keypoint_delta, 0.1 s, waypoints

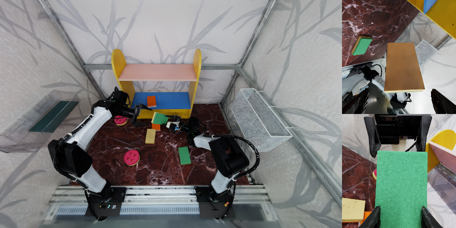R -38 568 421, -93 -6 36, 30 -69 66, 53. L -135 519 407, 89 45 5, 31 -68 67, 87. Camera 799, 0 77 64, 100 0 0

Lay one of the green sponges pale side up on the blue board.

R499503501505491510495513491 L512502507501497503498503497
